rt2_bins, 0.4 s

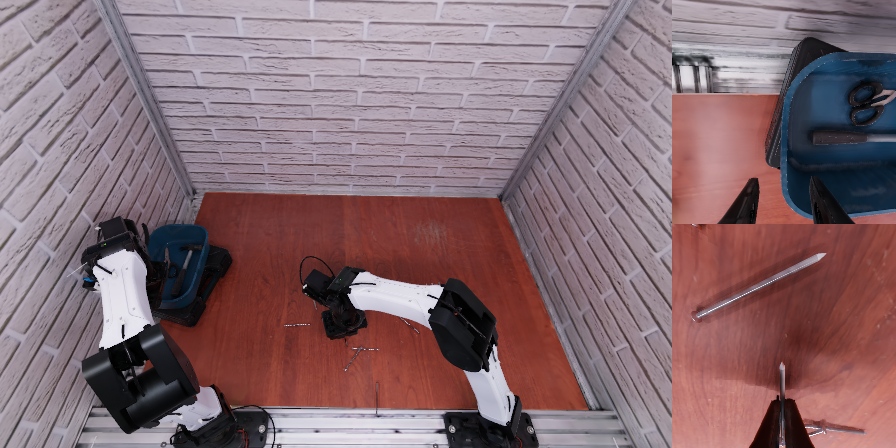R 219 28 27, -2 -3 -100, 25 -97 3, 2. L 249 483 166, 13 21 -97, 99 2 13, 36. Camera -106 74 887, 63 -2 -78, 0 -100 3

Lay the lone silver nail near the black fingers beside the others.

0 129 129 129 129 128 128 255 128 128 128 128 128 128 152
